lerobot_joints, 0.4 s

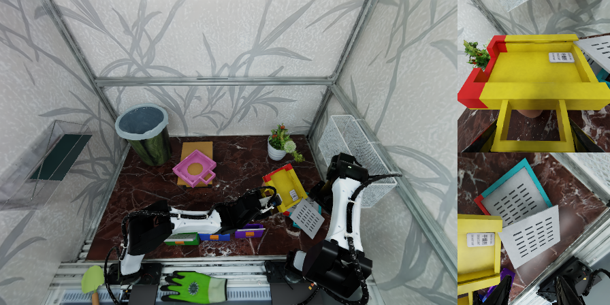R joints -26 73 75 -85 1 27, 191 -402 211, 9 -7 -99, -80 -60 -3, 45. L joints -71 117 76 19 -22 23, 248 -220 158, 63 -68 -36, -75 -44 -48, 64. Camera -116 -58 893, 64 -1 -77, -1 -100 0
{"right_j1.pos": -25.9, "right_j2.pos": 73.4, "right_j3.pos": 75.1, "right_j4.pos": -85.2, "right_j5.pos": 1.3, "right_j6.pos": 27.4, "right_grip.pos": 50, "left_j1.pos": -70.7, "left_j2.pos": 117.4, "left_j3.pos": 75.9, "left_j4.pos": 19.1, "left_j5.pos": -22.4, "left_j6.pos": 22.6, "left_grip.pos": 70}

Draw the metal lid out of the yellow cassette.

{"right_j1.pos": -26.7, "right_j2.pos": 73.5, "right_j3.pos": 77.6, "right_j4.pos": -81.1, "right_j5.pos": 1.3, "right_j6.pos": 28.8, "right_grip.pos": 48, "left_j1.pos": -69.2, "left_j2.pos": 116.9, "left_j3.pos": 75.1, "left_j4.pos": 18.6, "left_j5.pos": -20.6, "left_j6.pos": 23.7, "left_grip.pos": 54}
